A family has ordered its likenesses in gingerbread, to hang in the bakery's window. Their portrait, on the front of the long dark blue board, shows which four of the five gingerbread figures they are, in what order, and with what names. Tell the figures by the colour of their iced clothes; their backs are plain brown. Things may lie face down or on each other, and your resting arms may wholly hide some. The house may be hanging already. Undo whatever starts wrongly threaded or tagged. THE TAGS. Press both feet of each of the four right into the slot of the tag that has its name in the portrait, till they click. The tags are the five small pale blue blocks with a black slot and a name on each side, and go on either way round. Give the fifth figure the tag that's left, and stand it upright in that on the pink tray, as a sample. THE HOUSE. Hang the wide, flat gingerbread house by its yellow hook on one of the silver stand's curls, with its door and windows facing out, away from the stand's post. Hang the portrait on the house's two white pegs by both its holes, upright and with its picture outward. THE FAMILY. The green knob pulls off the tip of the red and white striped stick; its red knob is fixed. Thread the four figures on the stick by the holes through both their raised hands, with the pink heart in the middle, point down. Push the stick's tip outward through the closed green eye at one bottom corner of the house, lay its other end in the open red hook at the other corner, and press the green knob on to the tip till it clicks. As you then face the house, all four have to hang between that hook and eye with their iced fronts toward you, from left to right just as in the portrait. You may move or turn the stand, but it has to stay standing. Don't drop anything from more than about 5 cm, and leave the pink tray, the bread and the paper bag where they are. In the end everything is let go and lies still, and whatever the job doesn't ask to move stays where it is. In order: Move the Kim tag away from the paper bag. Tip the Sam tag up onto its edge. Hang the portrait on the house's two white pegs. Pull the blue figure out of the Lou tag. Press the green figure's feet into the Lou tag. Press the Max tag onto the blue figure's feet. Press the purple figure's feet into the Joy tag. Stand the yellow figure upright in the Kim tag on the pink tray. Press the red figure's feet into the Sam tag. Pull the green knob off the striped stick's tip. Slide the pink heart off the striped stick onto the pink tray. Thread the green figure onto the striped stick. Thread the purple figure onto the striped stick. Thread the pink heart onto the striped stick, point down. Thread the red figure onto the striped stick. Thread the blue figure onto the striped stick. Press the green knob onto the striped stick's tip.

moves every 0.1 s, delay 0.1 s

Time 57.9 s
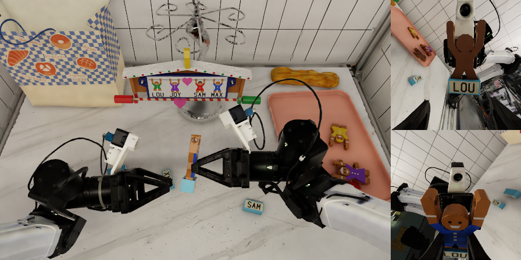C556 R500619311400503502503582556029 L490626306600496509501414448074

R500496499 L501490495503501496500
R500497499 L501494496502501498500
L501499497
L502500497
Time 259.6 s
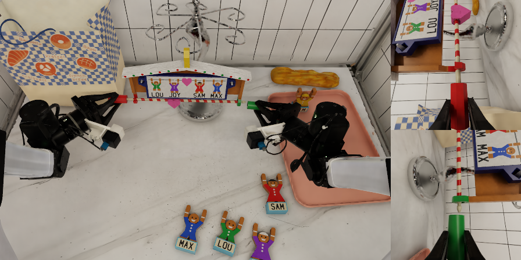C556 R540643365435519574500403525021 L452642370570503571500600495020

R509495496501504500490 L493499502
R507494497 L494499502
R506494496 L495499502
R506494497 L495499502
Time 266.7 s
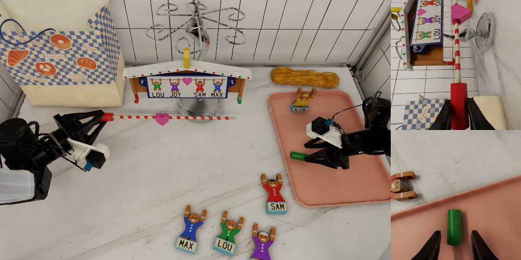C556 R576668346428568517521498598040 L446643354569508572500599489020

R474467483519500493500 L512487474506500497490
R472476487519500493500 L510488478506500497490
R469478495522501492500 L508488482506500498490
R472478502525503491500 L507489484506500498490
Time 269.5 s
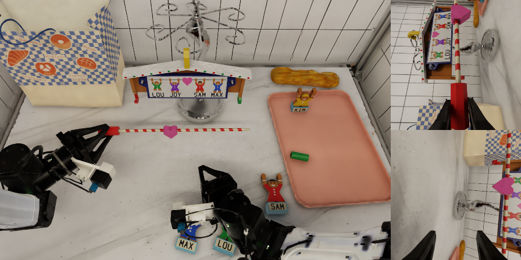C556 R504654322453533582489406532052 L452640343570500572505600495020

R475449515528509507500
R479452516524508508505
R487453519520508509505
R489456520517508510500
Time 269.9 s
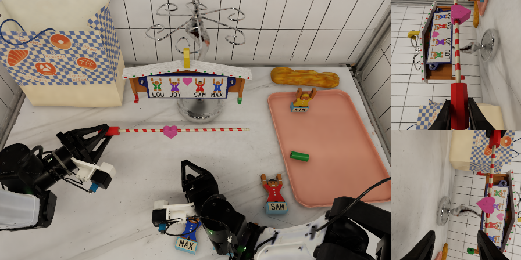C556 R494649326454517587486402512057 L452640343570500572505600495020

R492461518515507509500
R496465514512507509500
R499469513510506509500
R501469513508506509500
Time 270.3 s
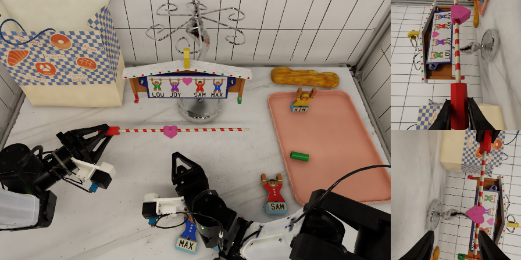C556 R490647328454512588486401506057 L452640343570500572505600495020

R501470515508506510500
R501472516507506509500
R501474516506505509500
R501474514506505509500
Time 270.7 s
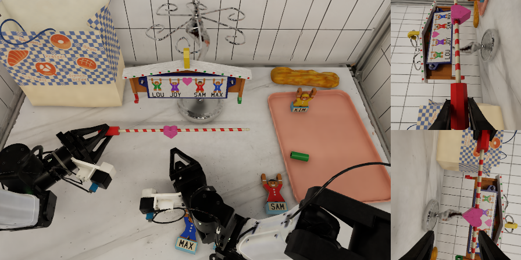C556 R489646331456510589487401504057 L452640343570500572505600495020

R502475511506505508500
R502477508506504508500
R503478506505504508500
R503477506505504508500
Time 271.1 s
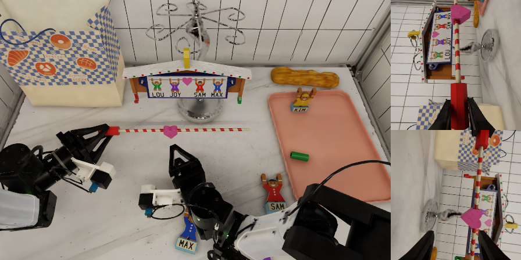C556 R489645332456509589487401504057 L452640343570500572505600495020

R503476506506504508500
R503477506505504508500
R503480505505503507500
R504487503503503504500
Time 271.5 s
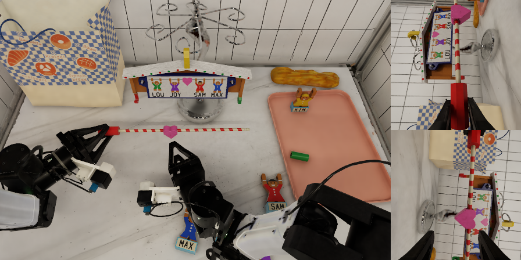C556 R489642333457505590491400502057 L452640343570500572505600495020

R503492501502502502500
R502496501
R501497500
R500498500
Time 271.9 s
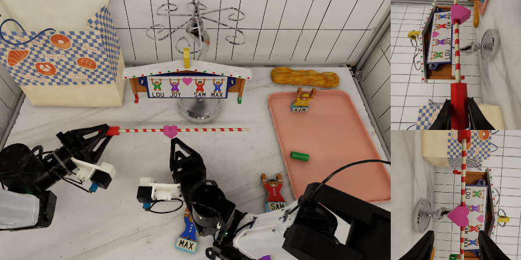C556 R490640334458502591494400500057 L452640343570500572505600495020

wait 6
R498498505
R496498510
R494499514
R493504514499500499500
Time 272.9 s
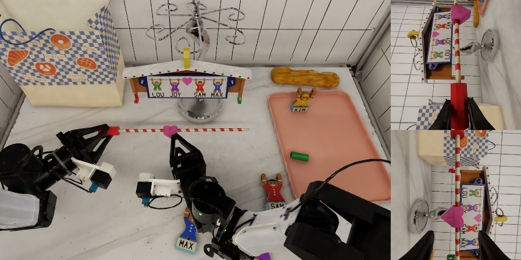C556 R490637336460500592496400498057 L452640343570500572505600495020

R491510511498499498500
R491516509497498496500
R491521508496498495500
R493523505496498495500
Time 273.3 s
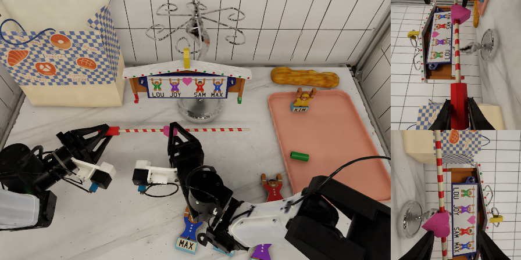C556 R489633340462497592499400496057 L452640343570500572505600495020

R492522505496497495495
R492521506497497495495
R492520507497497496500
R493520504497498496500
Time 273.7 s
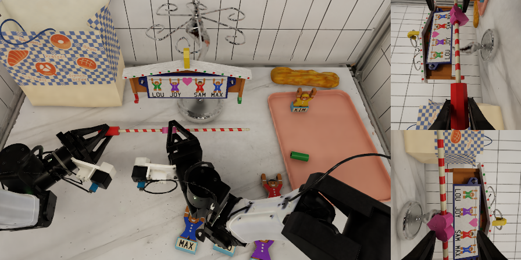C556 R488634343462498592498400497053 L452640343570500572505600495020

R493520501497497495500
R494520499496497495500
R494520499496497496500
R494519499497498496500
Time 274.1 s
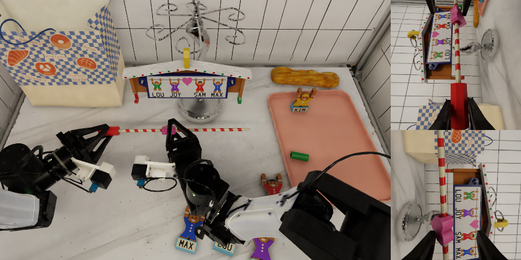C556 R487634343461498592497400497053 L452640343570500572505600495020

R495518499497498496500
R495516500497498497500
R497511499498498498500
R498505499
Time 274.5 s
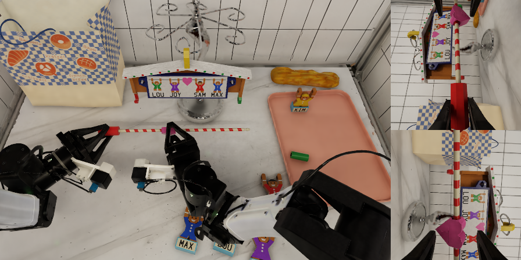C556 R487638343460501592495400499053 L452640343570500572505600495020

hold
hold
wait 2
L500500500498500500490
R500501500 L500500500495500500490
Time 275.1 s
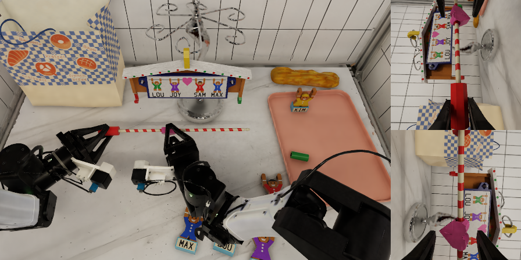C556 R486639343459502591494400500053 L452640343570501572505600494020

R499502500500501500505 L500500501488500500490
R499501500500501500505 L500501501482500500490
R498500499 L499503503477501501490
R497497500 L499507503474501501490
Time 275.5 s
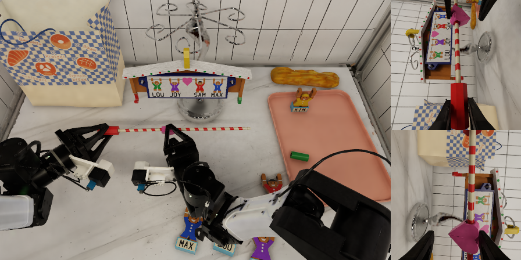C556 R486640343459503591494400500057 L452638343570507571505599485020

R497499499 L499510502476501501490
R497500499 L499511500478500500490
R498501499 L500512499485500500490
R498499499 L500509499490500500490
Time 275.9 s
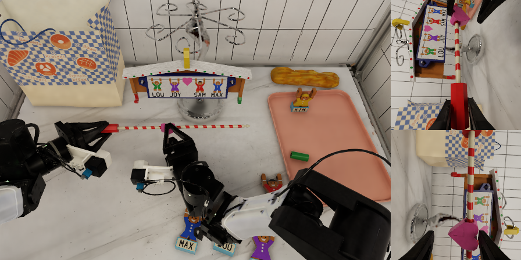C556 R485640343459502591494400500057 L452638343570522568505594465020

R499498499 L500505500496501501490
R499498499
R499498499 L500496503
R499498499 L500494504
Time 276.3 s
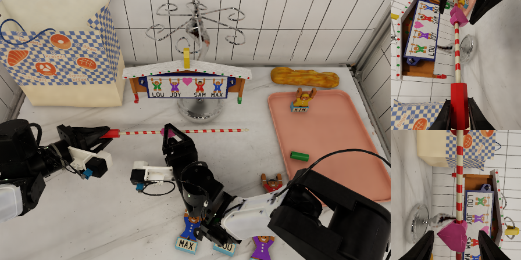C556 R485640343459502591494400500057 L452641342570527566505590458020

L500494504
L500496502
hold
hold
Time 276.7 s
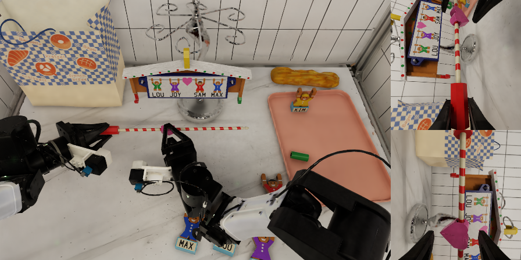C556 R485639343460502592495400500057 L451640343570526567504591460020

hold
hold
hold
hold
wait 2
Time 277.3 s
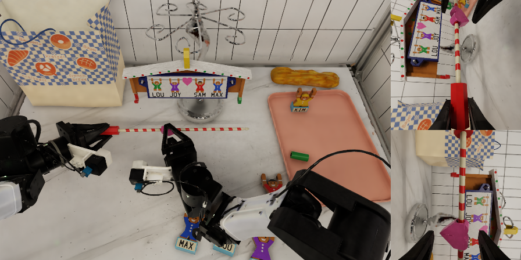C556 R485640343460502592494400500057 L452640343570526566504592460020

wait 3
R499500502502499500500
R499500503504499500500
R498500505506498501493
R498496506508498502493
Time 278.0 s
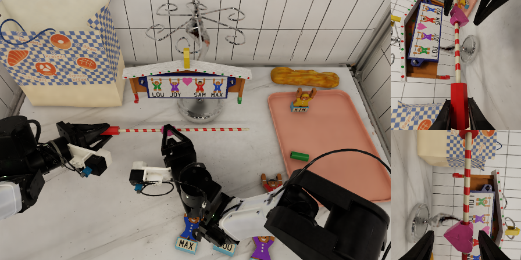C556 R485642343460502592493400499055 L452640343570526566504592460020

R497491504508498503460
R499491503506498502460
R501496502503499500465
R502497502502499500466
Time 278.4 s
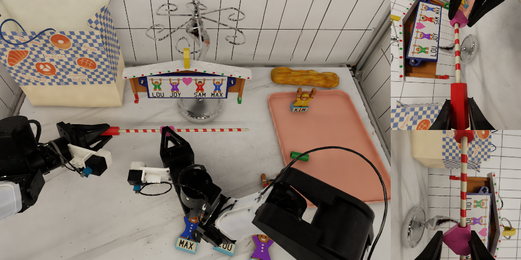C556 R483640344459497591495400494035 L452640343570527566504591459020

R502497502502499500466
R508497502
R514498502500499500490
R528499501497500500490
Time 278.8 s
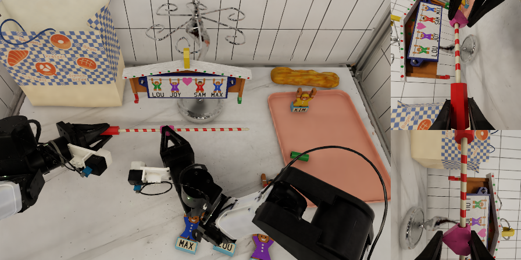C556 R483640344458496591495400493035 L452640343570526566504591460020

R540499501495501500490
R550499502493502500490
R550498501492501500490
R547498499492500501490
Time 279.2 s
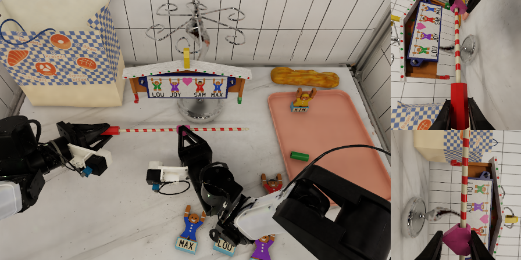C556 R497640345458500591494400497035 L452640343570526566504591460020

R546498498492500501490
R544499498492499501490
R544500497491499501490
R544500497491499501490
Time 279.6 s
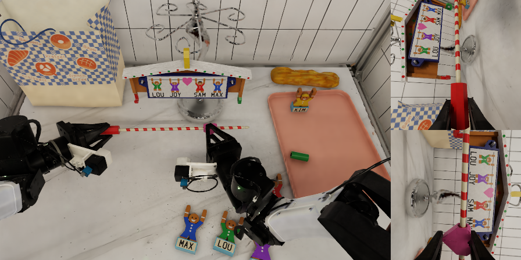C556 R510639345460505591494400503035 L452639343570526566504592460020

R543500496491498501490
R542502495491498501490
R542503494491498501490 L500502499
R541504494491497501490 L500502499
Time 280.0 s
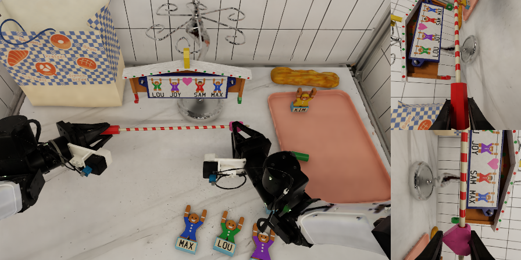C556 R526638346461512591494401510035 L452639343571525566505591460020

R540504493490497501490 L500502500
R533508491486497501490 L500502500
R527512489482496501490 L500502500
R519522485476495501490 L499502500
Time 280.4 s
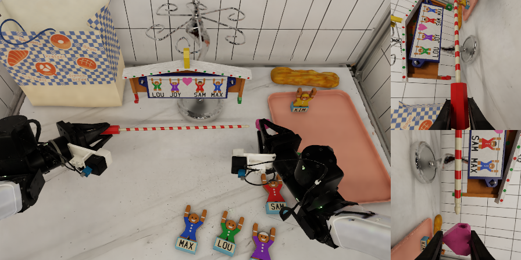C556 R541637346463519591495402519035 L452639343571525566504592461020

R517528485471495501490 L499502500
R514529485469496501490 L500502500
R514528483468497502490
R515530481467497502490
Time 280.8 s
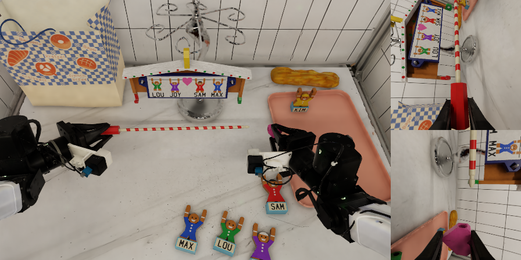C556 R548642345462538584494408538035 L452639343571526566504592460020

R516531478467497502490
R516529477467497502490
R514530476466497502490
R514531475466496502490
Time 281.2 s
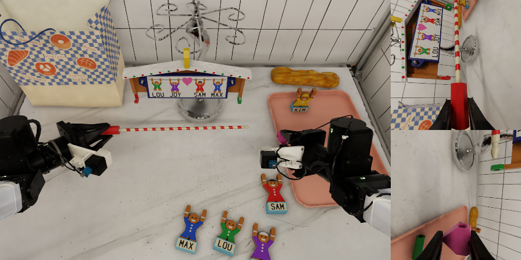C556 R555647343462558572496421562035 L452639343571526566504592460020

R514532473466496502490
R515530471466496502490
R514528470466497502490
R513525470466497503490
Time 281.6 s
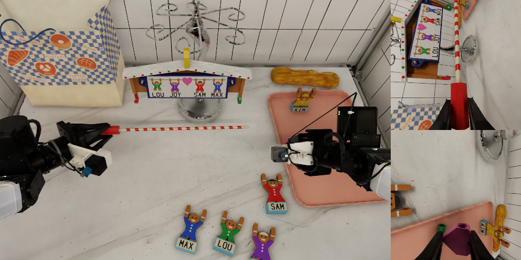C556 R562655341463578550496445583035 L452639343571526566504592460020

R513523469466497503490
R513522467466497504490
R513521466466497504490
R511520465467497504490
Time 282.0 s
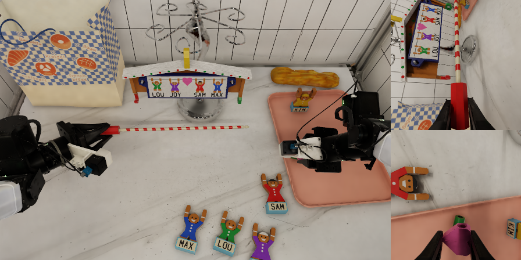C556 R569662339463589527497470595035 L452640343570526566504592460020

R510519465468497504490
R505519467474498504490
R501518470480498504490
R499515473485498503490
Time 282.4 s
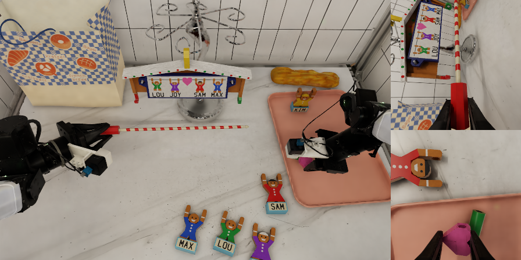C556 R573668336462592510496488599035 L452640343570526566504592460020

R497512477489499503490
R497510480491499502490
R497509481492499502490
R497511481492499502490
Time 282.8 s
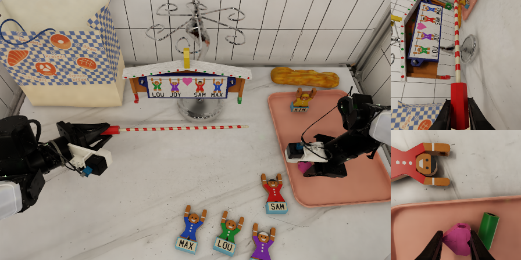C556 R573671335461592505496493600035 L452640343570526566504592460020

R497511481492500502490
R497511482493500502490
R497510482493500502490
R497508483493500502490
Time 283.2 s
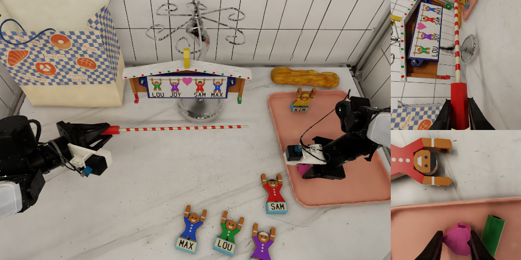C556 R573673334461592505495493600035 L452640343570526566504592460020

R497506483493500502490
R497504482493500502490
R497504482493500502490
R497504482493500502490
R497504483493500502490
R497504483493500502490
